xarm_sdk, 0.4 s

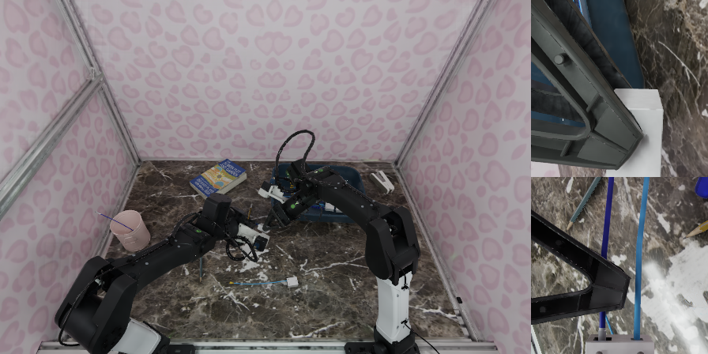R 325 3 147, -22 71 -67, 61 -44 -66, 24. L 338 52 142, 51 -64 -58, -55 28 -79, 1. Camera -133 39 890, 66 -3 -75, -2 -100 3
right.set_servo_cartesian([324.6, 3.3, 147.1, -135.2, -19.2, 36.0])
right.set_gripper_position(228)
left.set_servo_cartesian([337.6, 51.6, 142.3, -126.4, -11.9, -132.8])
left.set_gripper_position(8)

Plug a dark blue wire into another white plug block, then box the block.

right.set_servo_cartesian([324.3, 2.0, 148.3, -135.2, -18.7, 35.8])
right.set_gripper_position(116)
left.set_servo_cartesian([340.7, 56.2, 142.1, -126.6, -11.5, -131.5])
left.set_gripper_position(0)
